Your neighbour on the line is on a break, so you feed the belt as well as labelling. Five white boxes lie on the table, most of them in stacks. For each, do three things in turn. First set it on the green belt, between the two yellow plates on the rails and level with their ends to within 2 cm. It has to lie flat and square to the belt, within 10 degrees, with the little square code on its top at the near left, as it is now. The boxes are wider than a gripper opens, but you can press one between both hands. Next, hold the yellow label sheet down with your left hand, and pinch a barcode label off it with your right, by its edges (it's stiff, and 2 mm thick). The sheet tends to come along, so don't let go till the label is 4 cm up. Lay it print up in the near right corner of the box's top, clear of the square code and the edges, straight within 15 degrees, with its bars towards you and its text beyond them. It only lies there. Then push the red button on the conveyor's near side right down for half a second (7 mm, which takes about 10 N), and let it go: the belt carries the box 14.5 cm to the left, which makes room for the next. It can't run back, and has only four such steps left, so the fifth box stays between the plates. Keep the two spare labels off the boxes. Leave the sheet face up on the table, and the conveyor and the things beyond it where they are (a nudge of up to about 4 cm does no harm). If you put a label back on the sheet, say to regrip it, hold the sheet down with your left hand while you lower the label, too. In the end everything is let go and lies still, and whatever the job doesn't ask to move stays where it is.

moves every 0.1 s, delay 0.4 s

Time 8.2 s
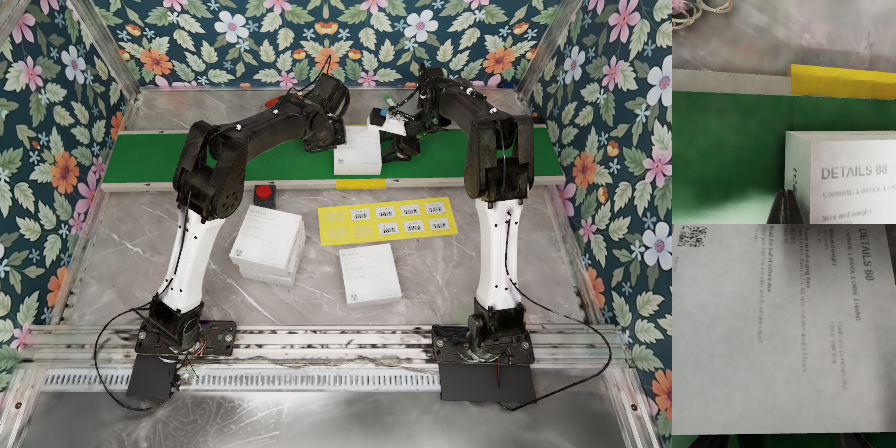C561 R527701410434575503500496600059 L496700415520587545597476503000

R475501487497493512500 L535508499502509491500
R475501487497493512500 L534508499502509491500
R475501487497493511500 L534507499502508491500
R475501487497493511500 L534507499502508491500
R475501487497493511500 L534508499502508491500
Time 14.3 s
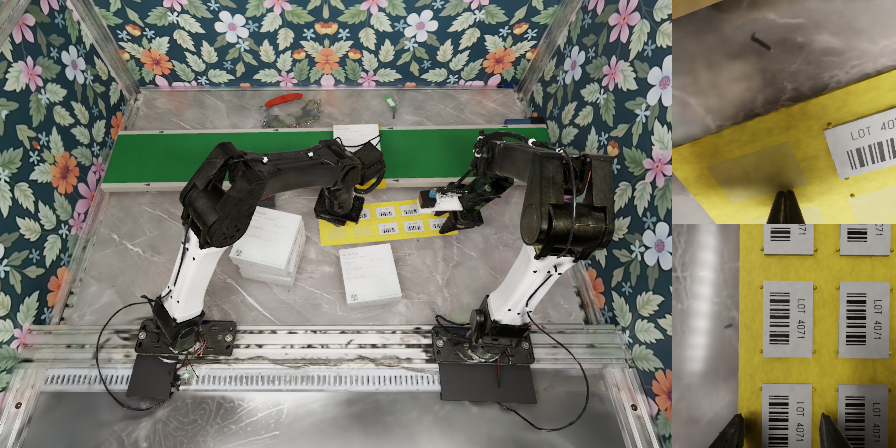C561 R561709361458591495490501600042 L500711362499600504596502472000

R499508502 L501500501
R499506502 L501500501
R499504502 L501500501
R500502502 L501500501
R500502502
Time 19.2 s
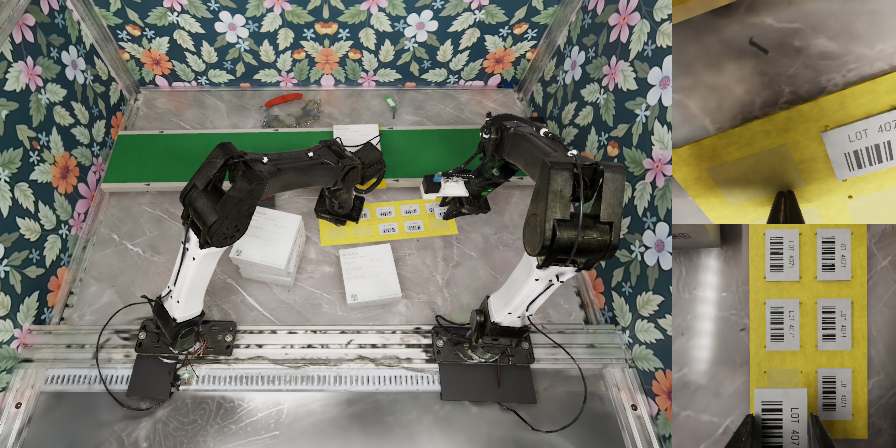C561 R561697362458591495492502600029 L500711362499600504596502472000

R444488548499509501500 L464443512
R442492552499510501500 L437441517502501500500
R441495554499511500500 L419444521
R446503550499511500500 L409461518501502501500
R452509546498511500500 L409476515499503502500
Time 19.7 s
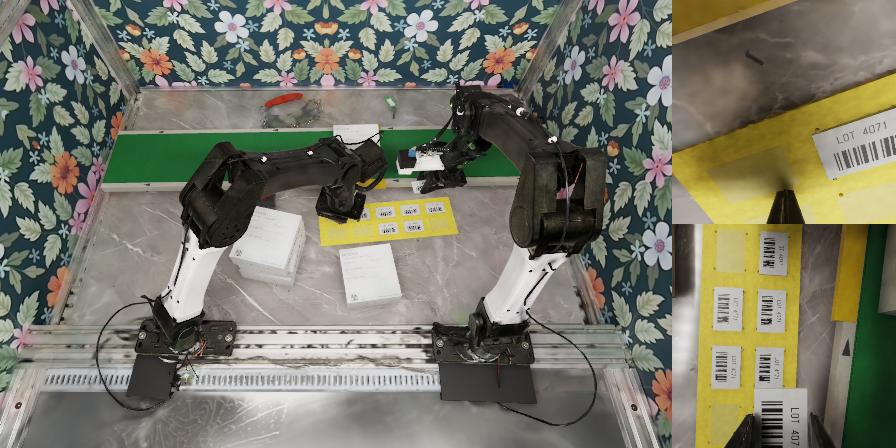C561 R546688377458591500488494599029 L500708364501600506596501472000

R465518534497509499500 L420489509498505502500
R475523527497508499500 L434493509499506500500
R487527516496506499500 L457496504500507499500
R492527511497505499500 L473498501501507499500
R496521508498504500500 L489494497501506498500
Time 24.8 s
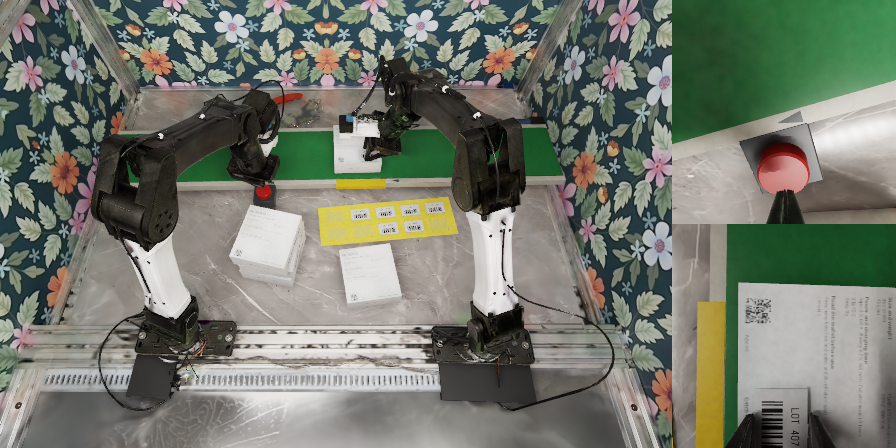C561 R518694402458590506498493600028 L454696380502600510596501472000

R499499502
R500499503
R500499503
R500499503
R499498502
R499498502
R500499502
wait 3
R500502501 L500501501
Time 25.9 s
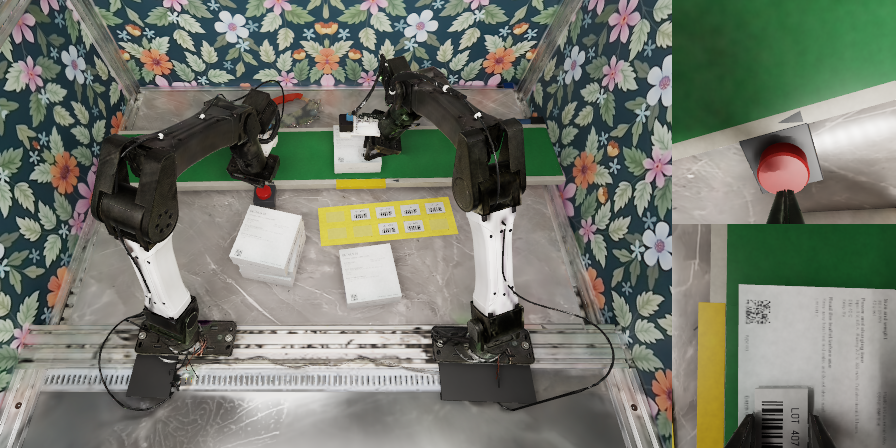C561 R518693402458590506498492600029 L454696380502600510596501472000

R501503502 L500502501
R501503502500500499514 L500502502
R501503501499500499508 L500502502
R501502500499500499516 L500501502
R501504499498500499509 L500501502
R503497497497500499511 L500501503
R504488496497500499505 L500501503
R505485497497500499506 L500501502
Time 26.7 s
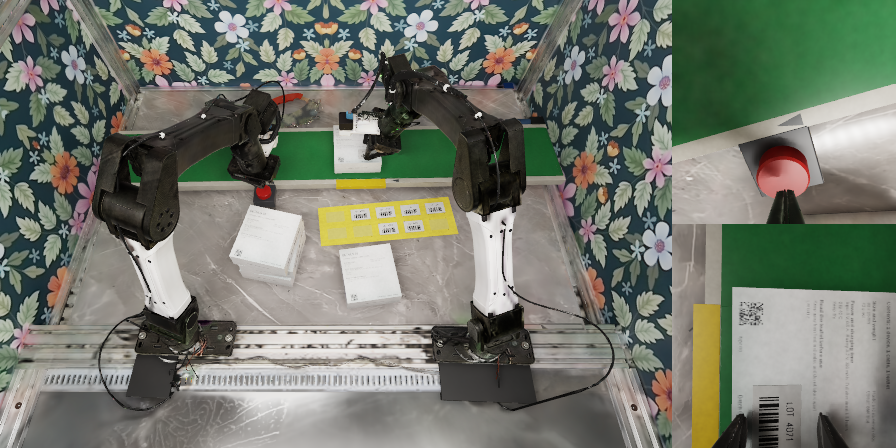C561 R518692403457590508498490599040 L454697380502600509596501472000

R506486496497500499500
R506495494496500498500
R505503493496500498500
R504507494496500498500
R503507495497500499500
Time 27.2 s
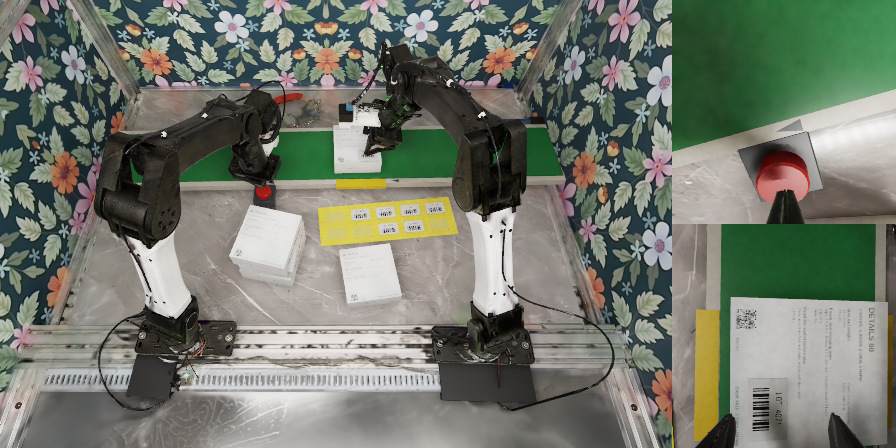C561 R518686404457590510498488599053 L454697381502600509596501472000

R503507496497500499500
R503507496497500499500
R503506496497500499500
R502506497
R502506498
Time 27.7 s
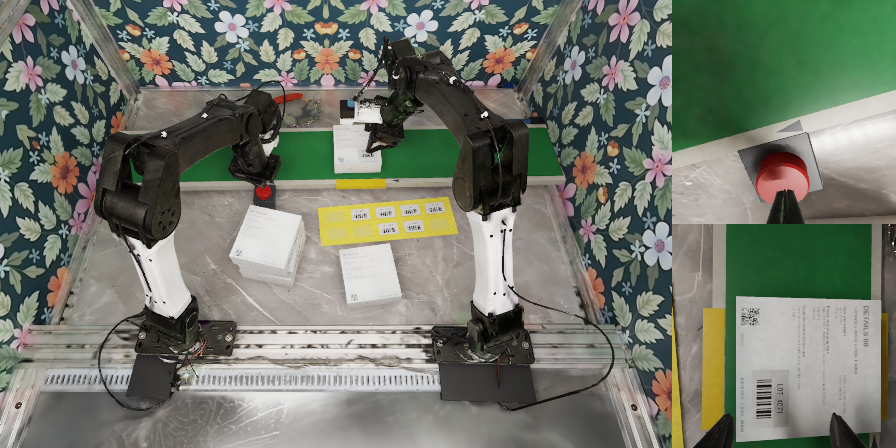C561 R518684404457590509498489599054 L454697381502600509596501472000

R501505499
R500505499
R500505499
R500505499
R499504500
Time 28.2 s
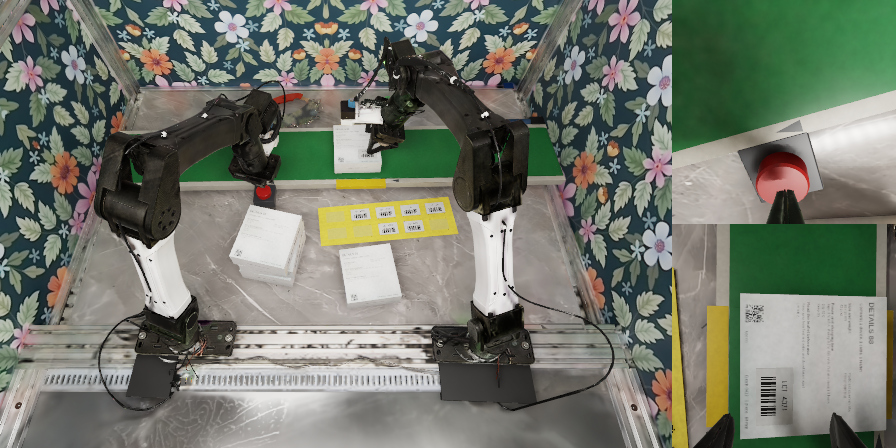C561 R519684403458590508498491600054 L454697381502600510596501472000

R499503500
R499503501
R499502501
R499502501
hold
R499498501
R499497501
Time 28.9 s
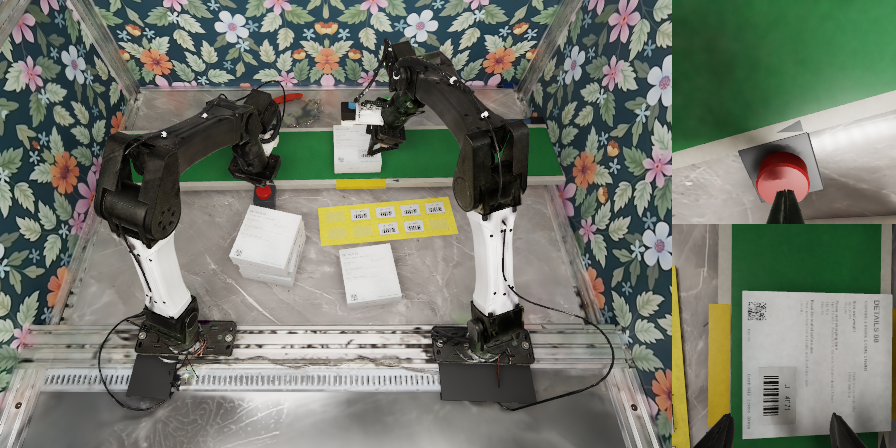C561 R519685402458591507498492600054 L454697381502600510596501472000

R499498501
R499498501
R499498501
R499498501
R499498501 L500507500
R499498501 L500513500
R499498501 L499519499
L498523495497500501500
L497523492495500502500
L497520491495500502500
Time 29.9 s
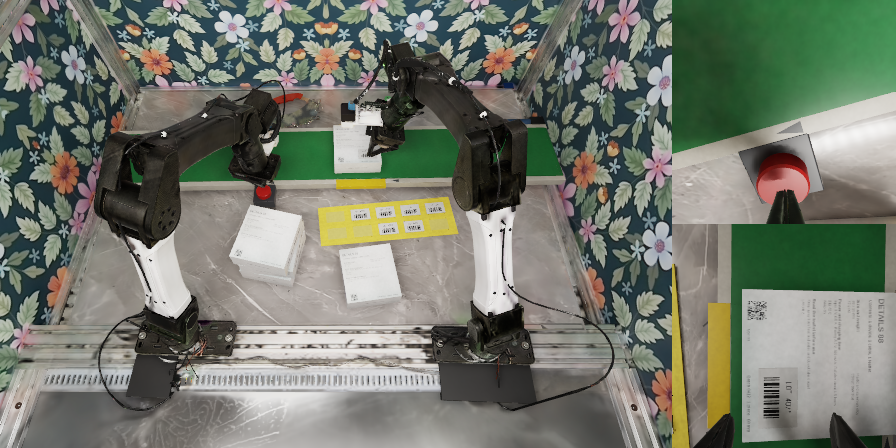C561 R519686402458591506498492600054 L454697382503599510596500472000

L496520488494500502500
L495524486492500503500
L494528483491500503500
L493531480489500504500
L493533477488500504500
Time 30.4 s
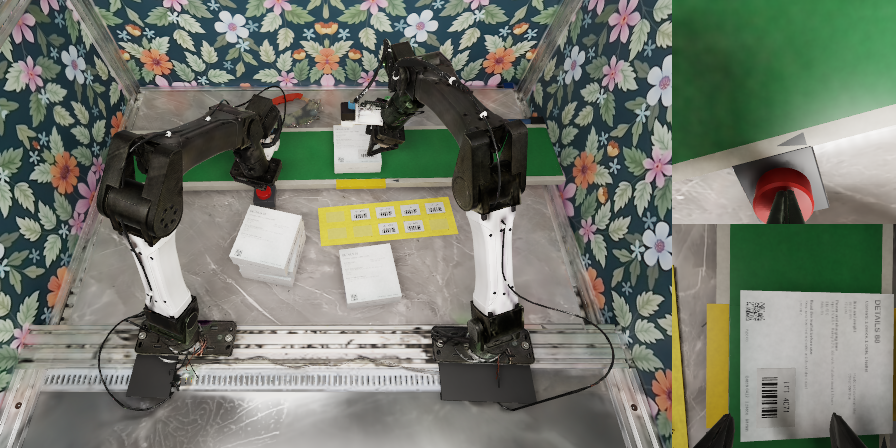C561 R519685403458591507498492600054 L454701382502600510596500472000

L491533474486500505500
L490537472485500505500
L489541469483500506500
L489541469483500506500
L489541469483500506500
L489540469484500506500
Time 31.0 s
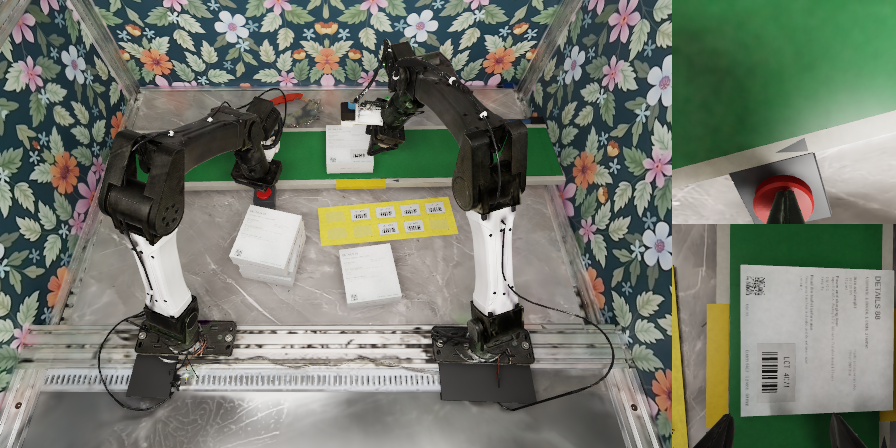C561 R519685403458591507498492600054 L454703382502600509596500472000

L489540469484500506500
L489540469484500506500
L489540469483500506500
L490540469484500505500
L490540469484500505500
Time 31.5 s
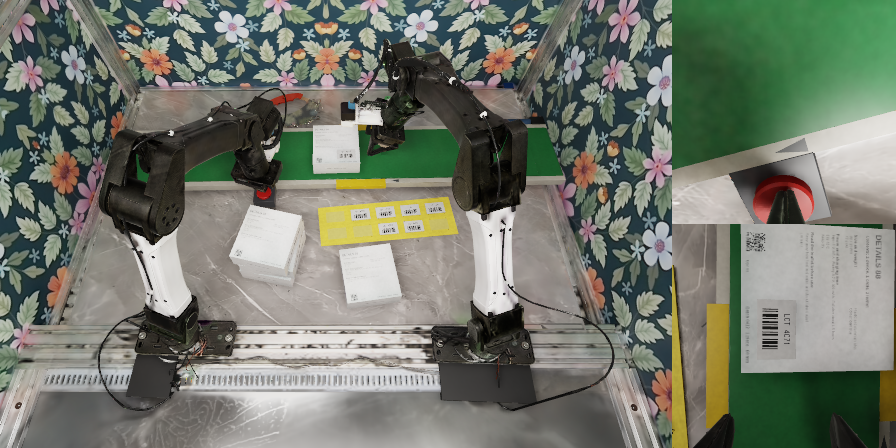C561 R519685403458591507498492600054 L454703382502600509596501472000

L489540469484500506500
L489540469484500506500
L489540469484500506500
L489540469484500506500
L489540469484500505500
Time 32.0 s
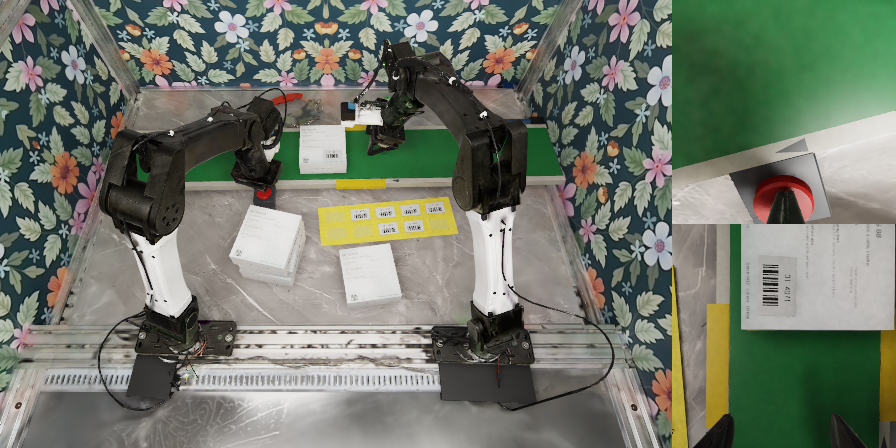C561 R519685403458591507498492600054 L454703382502600509596501472000

R494497488 L495513484493500502500
R489493476 L500485500501500500500
R479490455500503504500 L500476500
R469479441502505508500 L500467500
R461470433505509513500 L497458491503500498500
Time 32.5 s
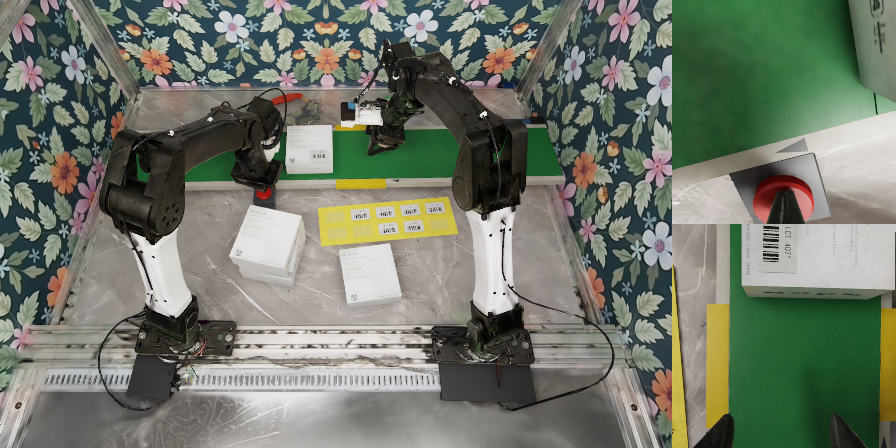C561 R519686403458591507498492600054 L454703382502600509596501472000

R455466434507512518500 L494450480504499496500
R454471434506514520500 L489443462510497489500
R453476435504515521500 L485444448514496483500
R452479437504516521500 L483455437515495480500
R453479438503517521500 L487462441517495478500
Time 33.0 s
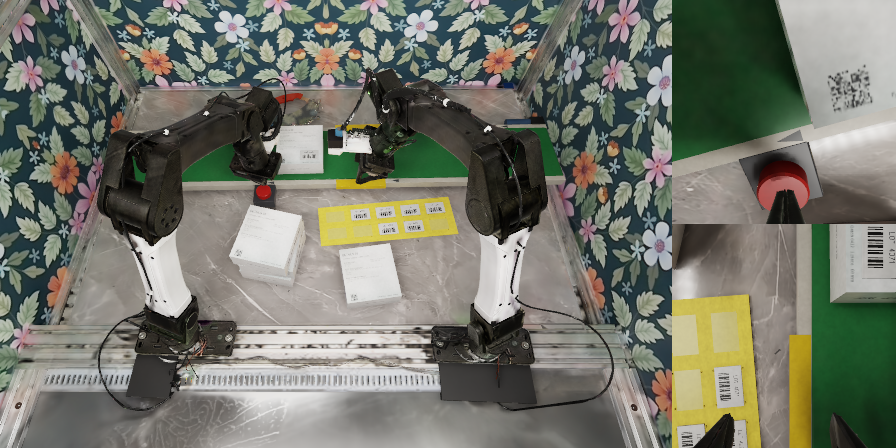C561 R510686380456590503500497600054 L454695382503599510596500472000

R458480447504517518500 L493478452516496479500
R463480457504517516500 L495491459513497482500
R473484475504515512500 L500504476508499487500
R481489485504513509500 L503511488504500492500
R491490499504511507500 L506508498503501495500
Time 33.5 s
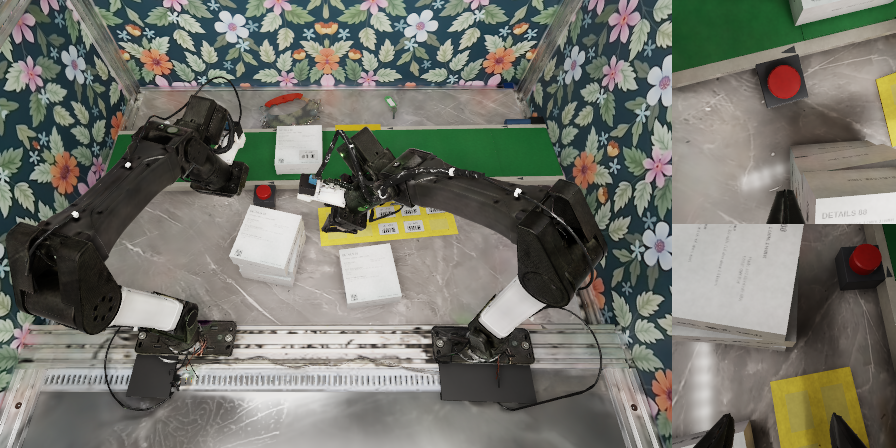C561 R490682344439579509511497599054 L445675359523592532596484477000

R496490505504509506500 L505504501502501497500
R499489508504507505500 L504498503503500497500
R499489506504505505500 L504497502503500497500
R500490505504504505500 L504497502503500497500
R500490505504504505500 L503498501502500498500
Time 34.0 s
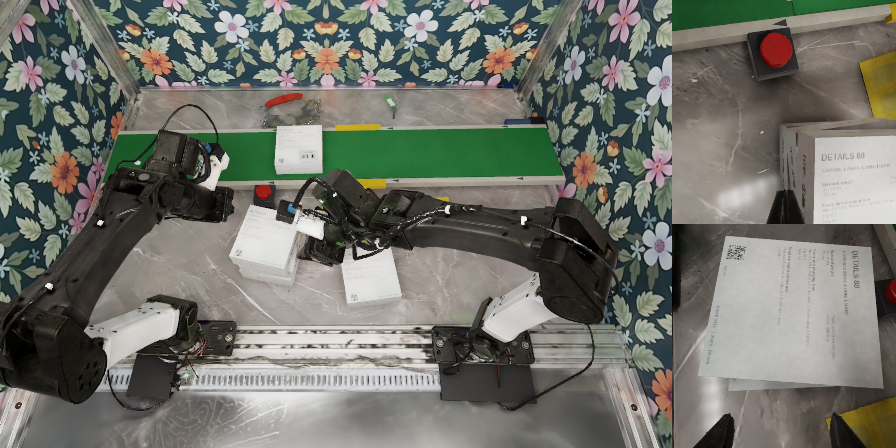C561 R482681334436575514519497598054 L444678352530588536595476478000

R499491504504503504500 L503498500
R498493503503502502500 L502499500
R499497501
hold
hold
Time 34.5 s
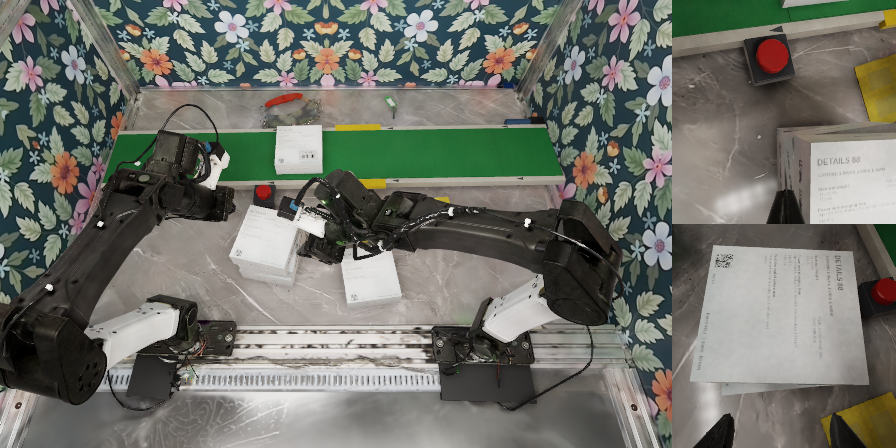C561 R483679335434573519523496597054 L444678353532587538594475477000

hold
R499509499 L501509499
R497517500 L502517499
R496526500 L504524499
R494530502 L505524501
R493532502 L505520504
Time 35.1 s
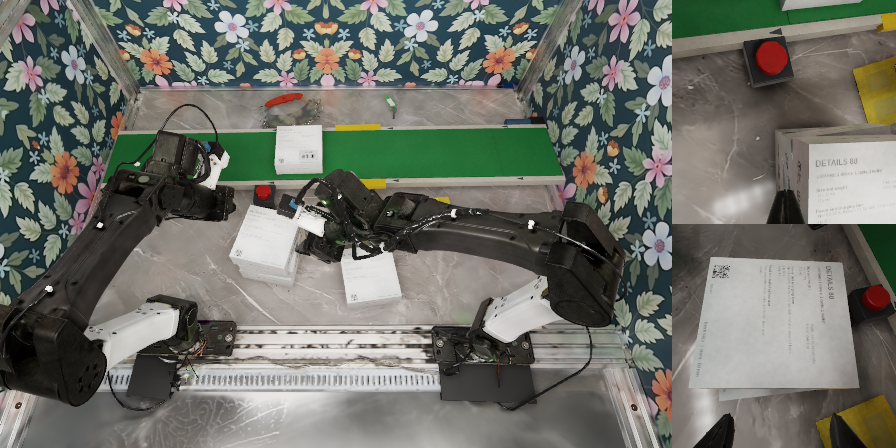C561 R482678336434572521525494597054 L444678353532587538594475478000

R492531502 L505518506503500500500
R491521503 L505511507503499501500
R490514503 L505506506503499501500
R490507503 L505501505
R490505502 L503501504
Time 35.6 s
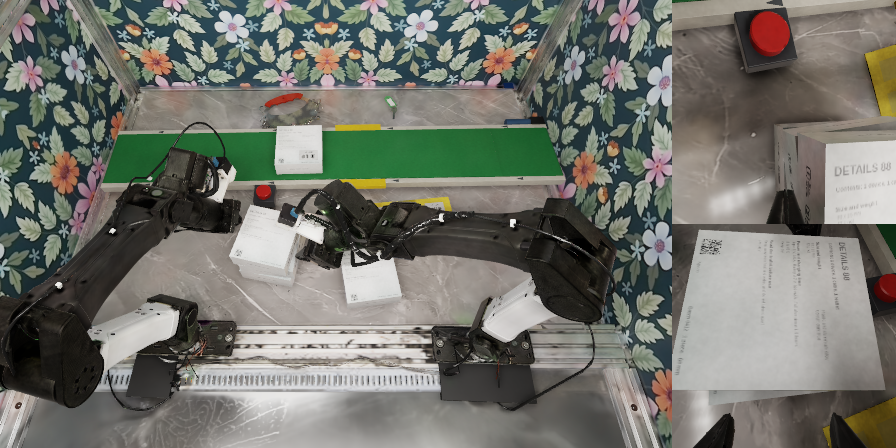C561 R482686336434572521525494597054 L446688351533587536594473477000

R490503502500500501500 L504501502500499501500
R488500503500500503500 L505501501500501500500
R485495505501500505500 L508500500500502499500
R483492505502499505500 L509499499499503498500
R479487506502499507500 L513498498499504496500
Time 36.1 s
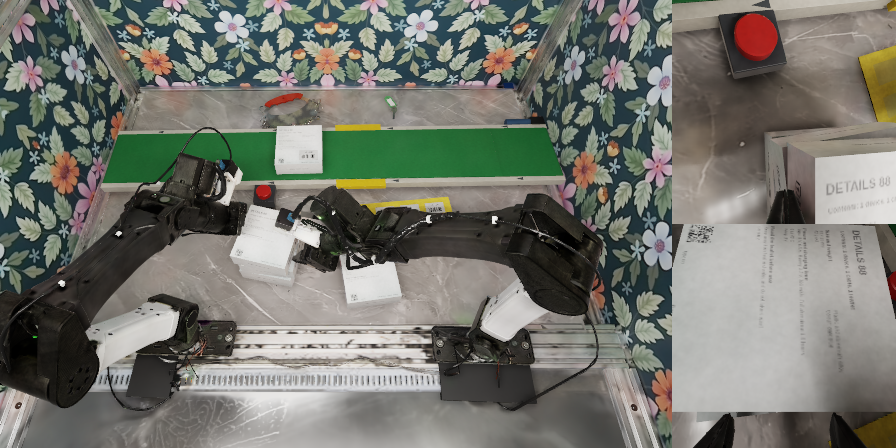C561 R479690336434572521524494597054 L449689351535586538593472476000

R476482507503499509500 L517497497499505494500
R476482507503499509500 L516497497499505495500
R477481507503499509500 L515497497499505495500
R477480506504498509500 L515498496498505495500
R477480506504498509500 L515497496498505494500
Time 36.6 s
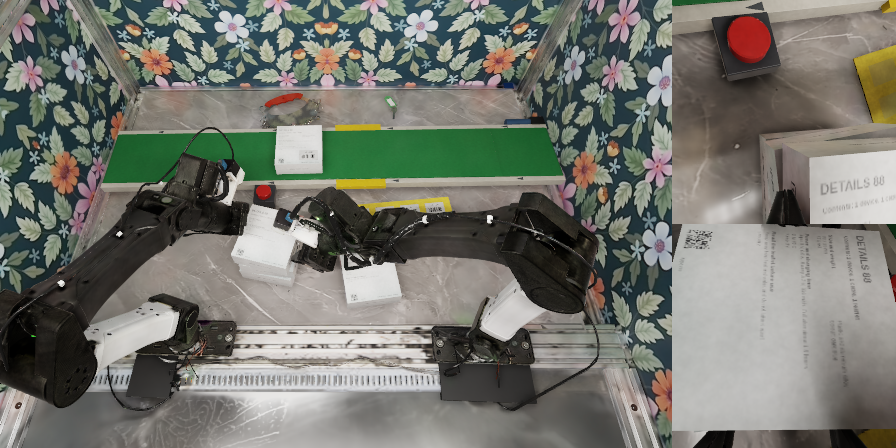C561 R478690337433571522525494597054 L450689352536585538593472475000

R476479506504498509500 L515497496498505494500
R476480506504498510500 L515498496498505494500
R477480506504498510500 L515498496498505494500
R477480506504498510500 L515498496498505495500
R478468508503498509500 L516491498498505495500
R480457509503498509500 L518485499498505494500
R486450514504498509500 L524477505498505494500
R492444520505497511500 L529470510499505494500
R502444529505495512500 L539470518499503494500
R508447534506491512500 L544473523498501495500
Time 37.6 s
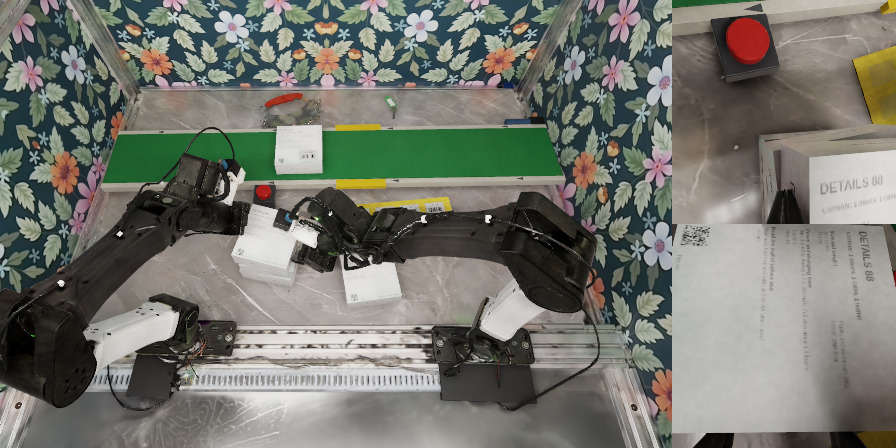C561 R479691337434572521525495597054 L451689352535585538593472475000

R516455542506488512500 L552481530497499495500
R521461546507485512500 L557486535498497494500
R524465549507484511500 L561489538499496494500
R525467550508482511500 L563489539499496494500
R524469550508481511500 L564489540499495494500
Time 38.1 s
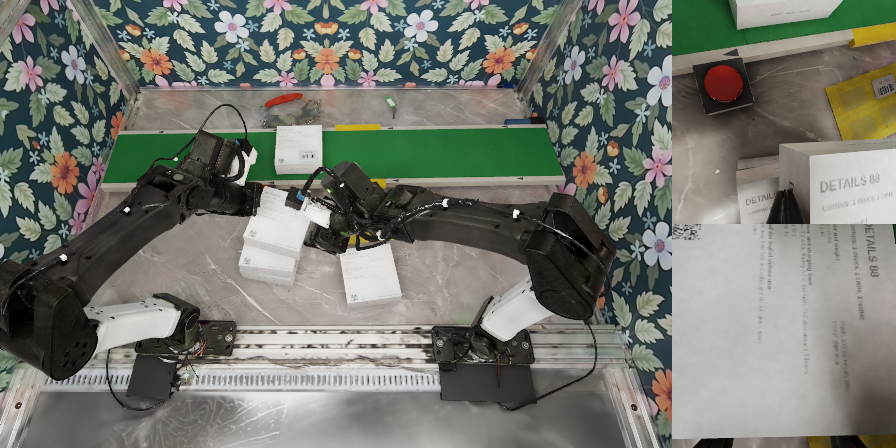C561 R487683344436575520527497596054 L459680359535585539593473476000

R524474549507480511500 L564490539499495494500
R524477547506480511500 L565493536499496494500
R523478544505479511500 L567493535499496494500
R521482543504480512500 L566498535498497494500
R519487542503480512500 L566502534497497495500
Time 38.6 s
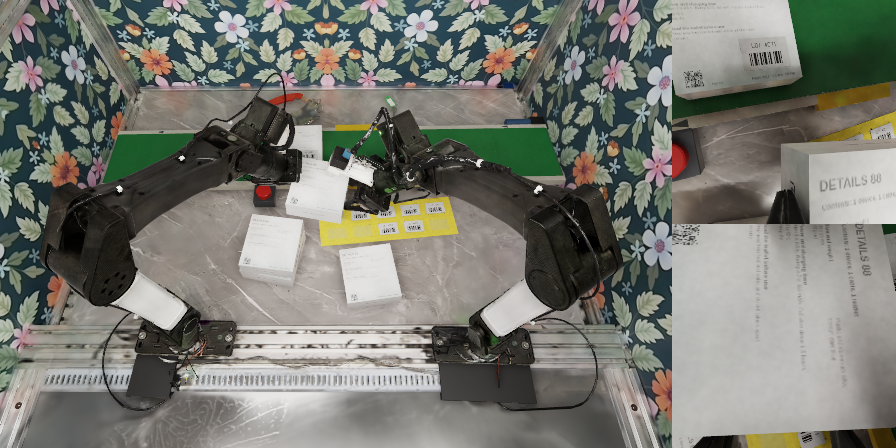C561 R507679364435574515521498598054 L478678377532585542595472484000

R509500542502480513500 L557515534497498495500
R499511541500480513500 L550526534497498496500
R486523537499483513500 L539538533497501496500
R478528535499486514500 L533544534497503495500
R471525528499489515500 L528542531498505494500
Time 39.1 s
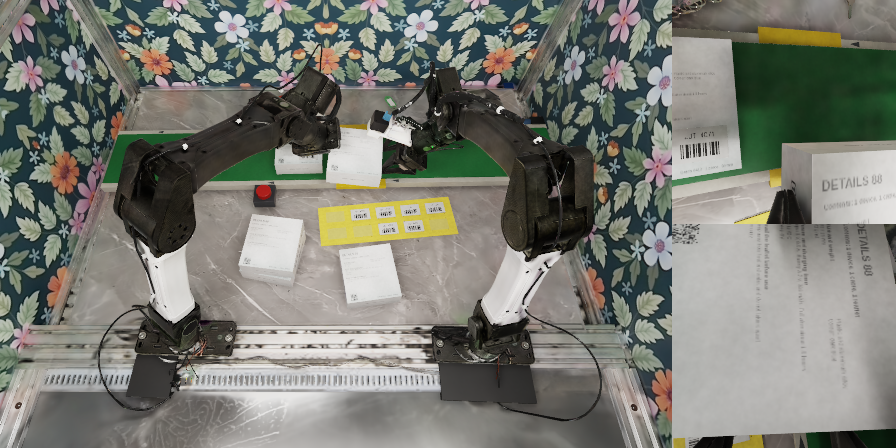C561 R527678386434575511511495599054 L496676396528583548595471494000

R468521526500490515500 L527536529500507493500
R468512517500492516500 L528526522501508492500
R469507510500492516500 L529519516502509492500
R471503501499493515500 L531514508502509492500
R472503497499493515500 L532513504503509492500
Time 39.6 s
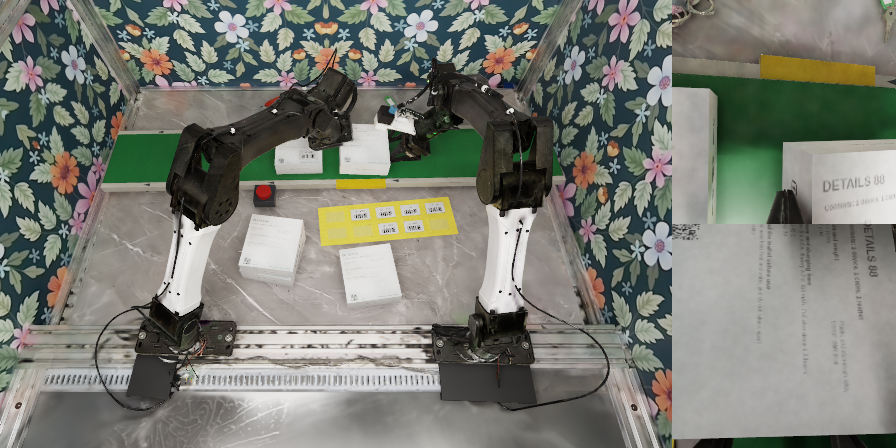C561 R531694404435576503501496600054 L500693411522586546597474503000

R472503495498493515500 L532512501502508492500
R473505492498493515500 L532515499502508492500
R473505490496493514500 L533516496501508493500
R473505489496493514500 L533514495500509493500
R474504488496493513500 L534511495500509493500
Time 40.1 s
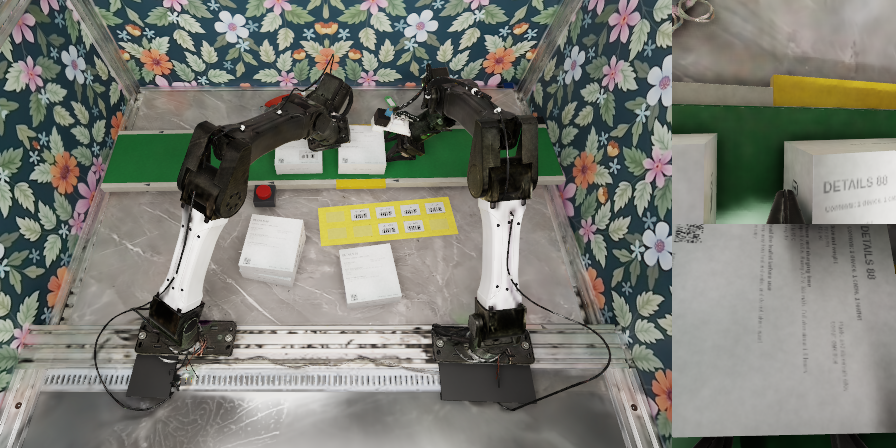C561 R530701410434575505500494600054 L499700417522586547596474502000

R474504488496493513500 L534511494500509493500
R474504488496493512500 L534511494500509493500
R474504488496493512500 L534511494500508493500
R474504488496493512500 L534511494500508493500
R474504488496493512500 L534511494500509493500
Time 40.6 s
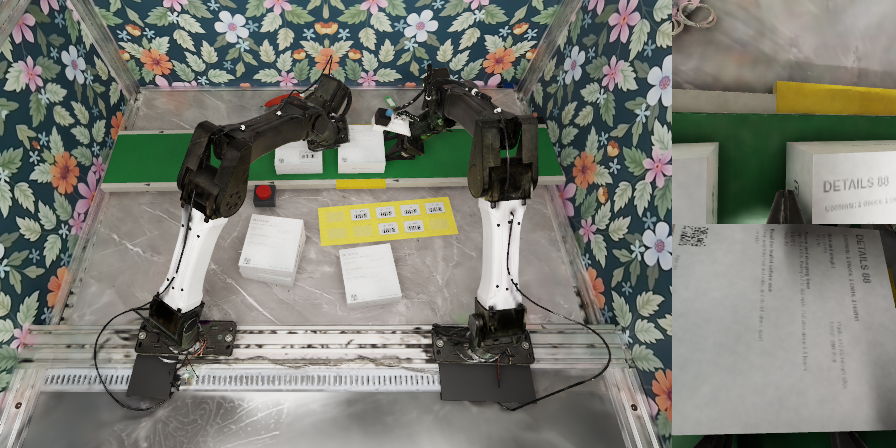C561 R530701411433574506500492600054 L498701418523585548596473502000

R488501494498497506500 L512503499500503497500
R502498500500500500500 L491496504501498501500
R505495501501501500500 L491492504
R508492500500501499500 L492487503502498501500
R513485498498500501500 L494477500501499501500
R518478496496499503500 L493467499500499502500
R523471496495498504500 L493456498499500502500
R526470494493496505500 L492447499499500502500
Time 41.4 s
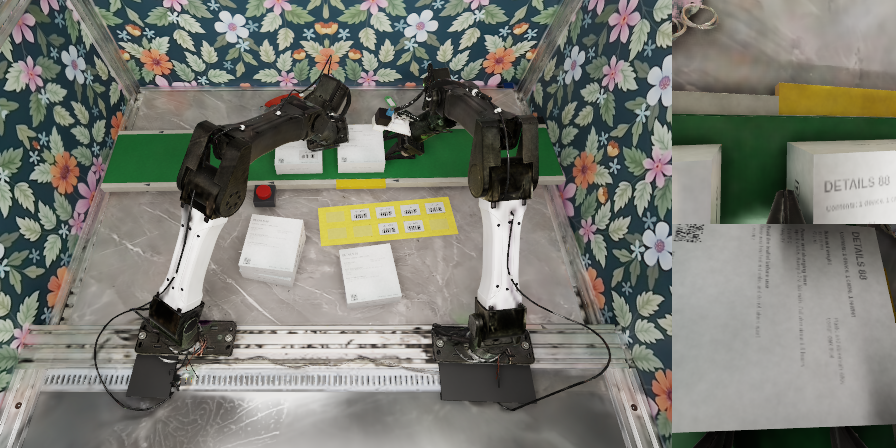C561 R530701412433574507500490600054 L498701418522585548596473502000

R523475482491496505500 L492451486
R520484470489495505500 L492460473
R524501449486495502500 L494479447494503505500
R530501437488496499500 L499495430491507508500
R538501428492496492495 L505513415484513514500
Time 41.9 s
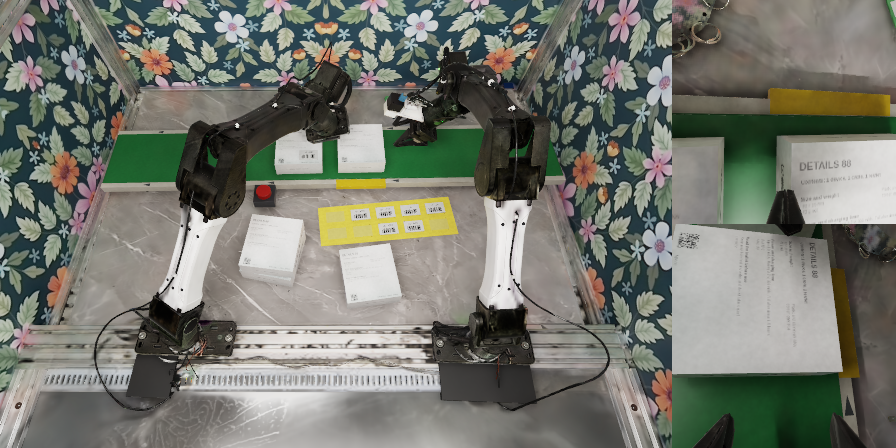C561 R539689417433573512501484599054 L498690418523585547596473502000

R542502429496495485495 L507521410480518518500
R541514434497494480490 L505529413477520521500
R539527439497493478493 L501535412475522522500
R532536450496494481494 L499537424478519520500
R526538460496495485500 L498541435481516518500
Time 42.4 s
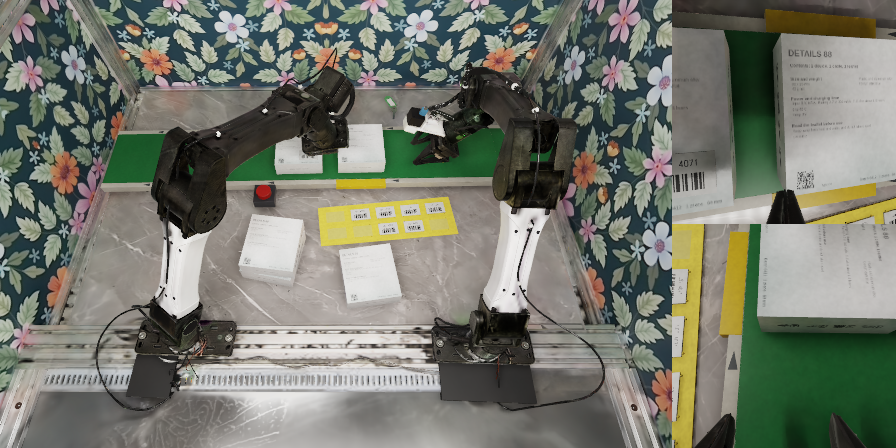C561 R548692398436577502499497600052 L498686396520591536598480496000

R517531475498497491500 L496541455486510514500
R510524484499498495500 L494541470491505511500
R505517490 L494535482494502508500
R502514493 L497530490497501506500
R501508493 L500521495498501504500
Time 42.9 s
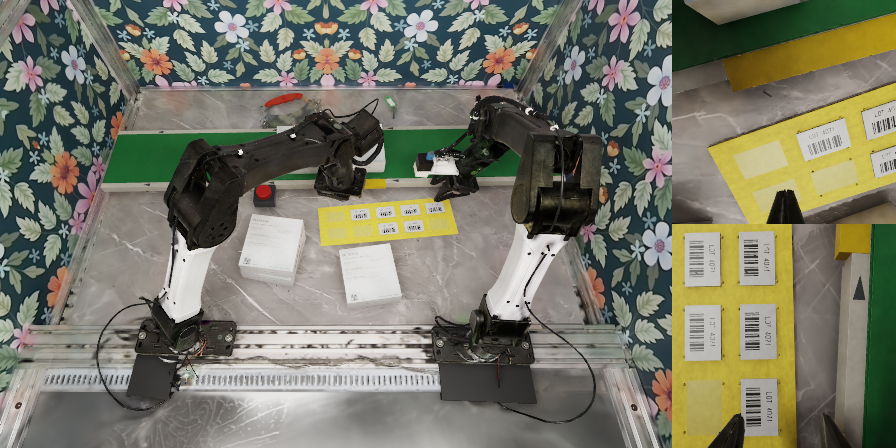C561 R559702377456589496493501600042 L503696368508599511597495475000

R500504492497498501500 L498516496498501504500
R500502490496499502500 L496513496498500505500
R500502488495499502500 L494512496498500505500
R500502487494499502500 L494512495498500505500
R500501487494498502500 L494512495498500505500
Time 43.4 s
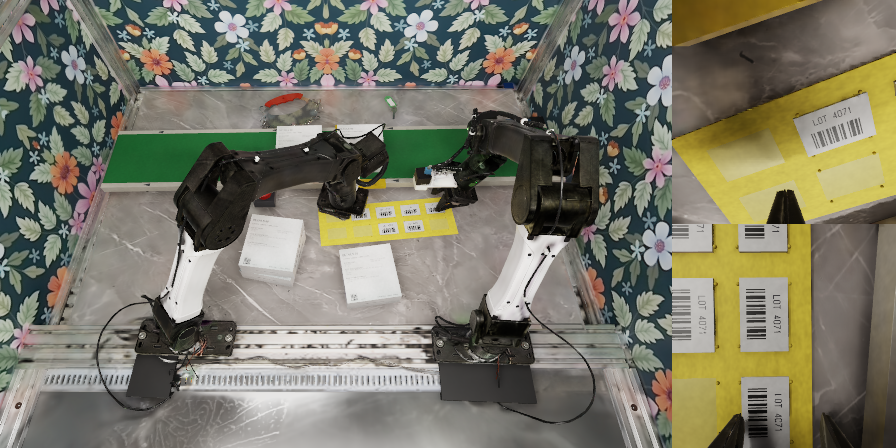C561 R561708376459591498493498600042 L503704363504600507596498472000

R500501487494499502500 L494511495498500505500
R500501489495499502500 L494507497499500504500
R499501492496500501500 L495502499499500503500
R498501495497500501500 L496499500
R498501497 L497499501
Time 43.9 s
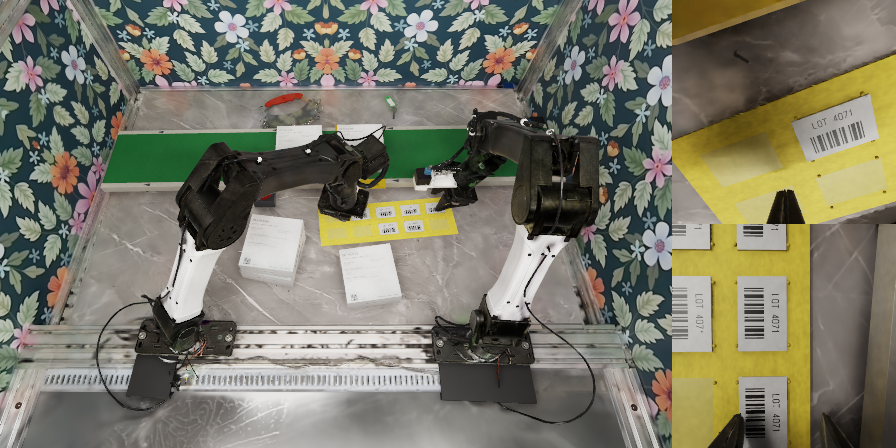C561 R561708376459591498492498600042 L503706362504600506596498472000

R498502499 L499499502
R499502500 L500499502
R499502500 L500499502
R499502500 L501498502
R500502500 L501498502
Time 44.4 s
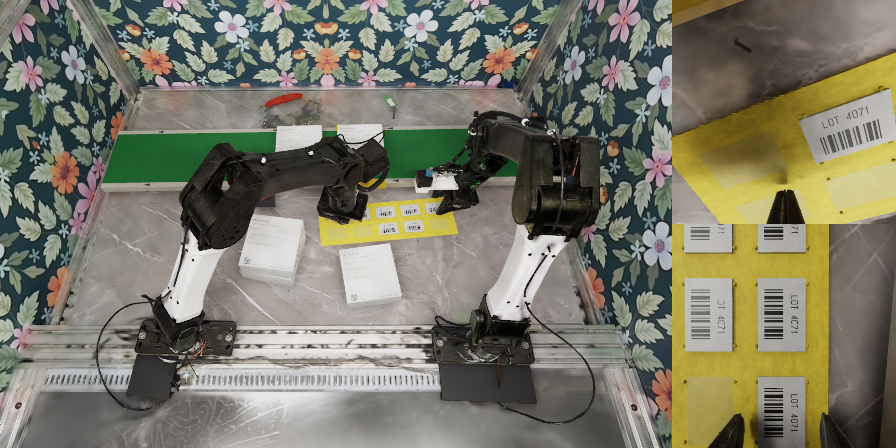C561 R561708373459591495491502600042 L502708361501600505596501472000

R500502500 L502498502
L502498501
L502498501
hold
hold
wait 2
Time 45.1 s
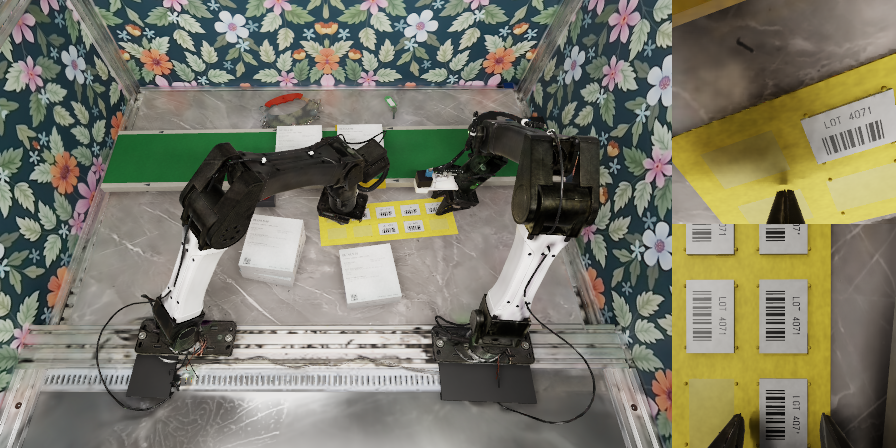C561 R560708373458591494491502600042 L502708361500600505596501472000

R500502501 L500504500
R499504501 L501509500
R498505501 L500512500
R498505501 L499515499
R498505502 L497515498
R498505502 L496515496499500502500
R498505502 L496512496
R497504501 L496510497
R498504501 L496509497
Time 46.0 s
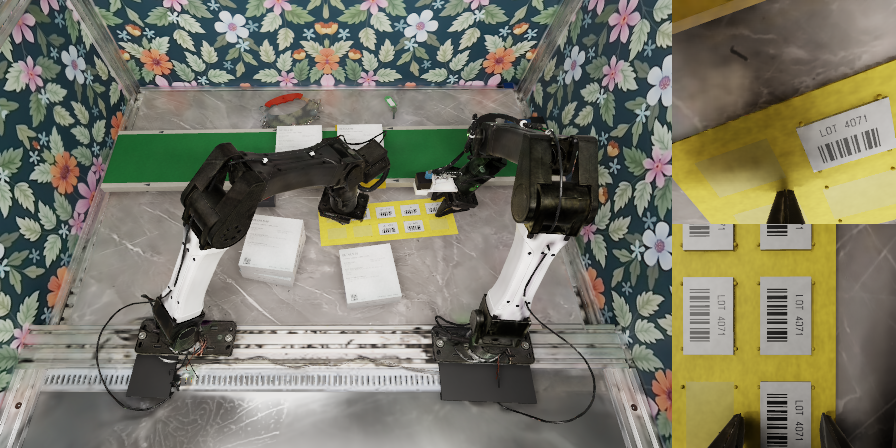C561 R560710373458591494491503600042 L503709362501600505596500472000

R498504501 L496508497
R498504501 L495508497
R498504501 L496507497
R498504501 L496506497
R498504501 L496506497
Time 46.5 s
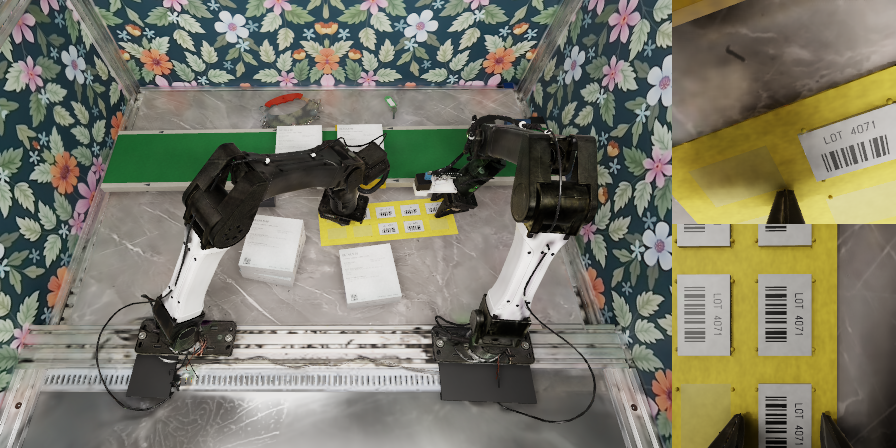C561 R560711373458591494491502600042 L502711362501600505596501472000

R498504501 L496506497
R498504501 L496506497
R498504501 L496506497
R498504501 L496506497
R498504501500499500489 L496506497
R498504501500499500489 L496506497
R499504499499499500486 L496506497
R499504498499499499491 L496506497
R499504498499499499494 L496506497
R499503498499499499495 L496506497
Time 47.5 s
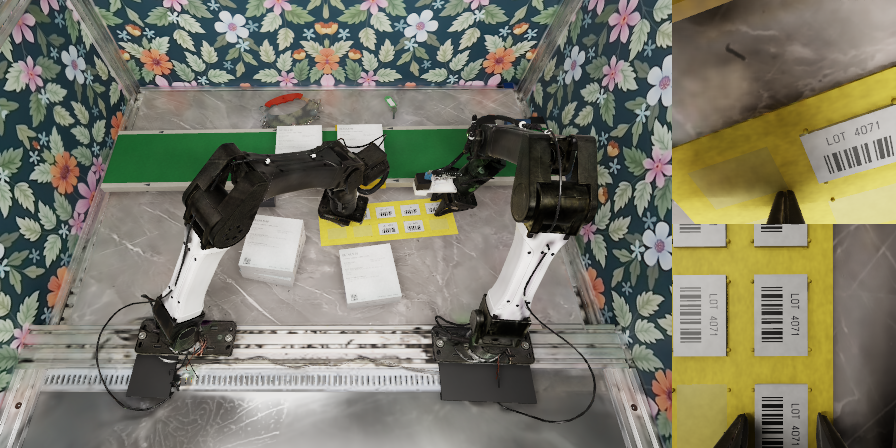C561 R560711373458591495492502600035 L502711362501600505596501472000

R499499498499499499495 L496506497
R499495499499499499505 L496506497
R499488499 L496506497
R499481499 L496506497
R499469499 L496506497
R500458499 L496506497
R501456500 L496506497
R501457500 L496506497
R501466499 L496506497
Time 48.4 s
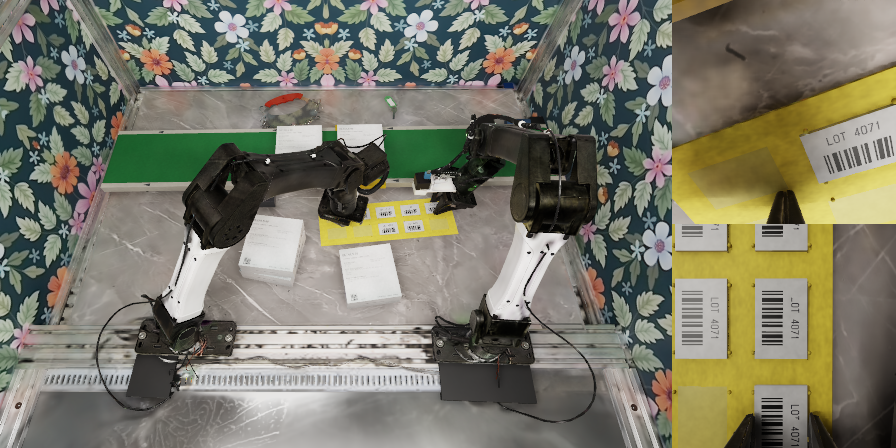C561 R560710373458591494491503600029 L502711362501600505596501472000

R501475499 L496506497
R501480499 L496506497
R501481500503500500500 L496506497
R501481502504501500500 L496506497
R501481502504500500500 L496506497
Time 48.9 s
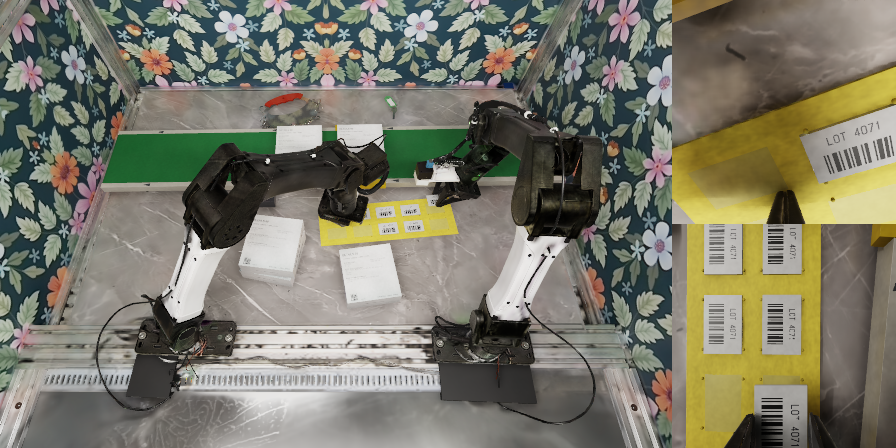C561 R560702373458590492491505599029 L502711362501600505596501472000

R501483503504500500500 L496506497
R501488503 L496506497
R501496501 L496506497
L496506497
L496506497
